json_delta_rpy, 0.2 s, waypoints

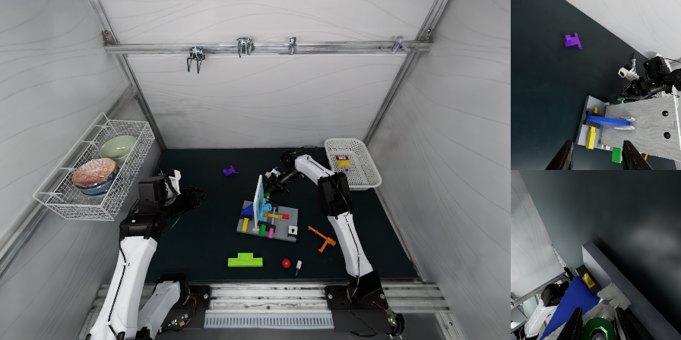R 396 -3 66, -35 77 -54, -8 -60 -80, 26. L 264 242 256, 72 -41 -57, 4 -79 62, 44. Camera -134 37 862, 65 1 -76, 0 -100 -1

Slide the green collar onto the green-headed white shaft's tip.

{"right": {"position": {"x": -0.5, "y": -5.3, "z": 0.1}, "rotation": {"roll": -0.1, "pitch": 0.3, "yaw": 0.0}, "grip": 0.00}, "left": {"position": {"x": -0.1, "y": -0.1, "z": 0.1}}}
